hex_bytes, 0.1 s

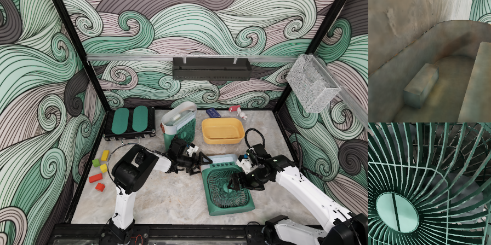R 247 777 292, -35 93 3, 93 35 12, 93. L 115 832 417, 92 38 -2, 38 -92 4, 88. Camera 884, 1 76 65, 100 -1 0

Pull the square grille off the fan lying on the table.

8018098208008008000018008008008008008001C4
